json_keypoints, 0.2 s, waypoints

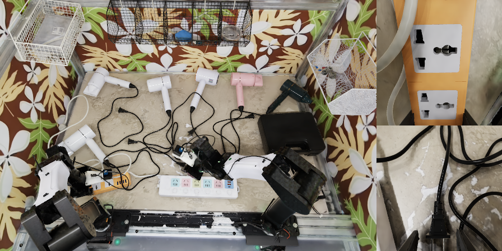R 216 4 24, 26 57 -78, 91 -41 0, 43. L 119 369 30, 3 -9 -100, -96 -28 0, 48. Camera -119 -17 898, 52 2 -86, 2 -100 -1
{"right": {"points": [185.6, -65.3, 116.9, 187.4, 16.4, 23.5, 245.3, -9.3, 23.6]}, "left": {"points": [115.0, 380.4, 149.5, 85.8, 359.6, 30.0, 151.6, 378.5, 30.2]}}

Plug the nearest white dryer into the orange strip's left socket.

{"right": {"points": [185.6, -65.3, 116.9, 187.9, 16.2, 23.5, 244.8, -9.1, 23.6]}, "left": {"points": [115.0, 380.4, 149.5, 88.7, 360.5, 30.0, 148.6, 377.7, 30.2]}}
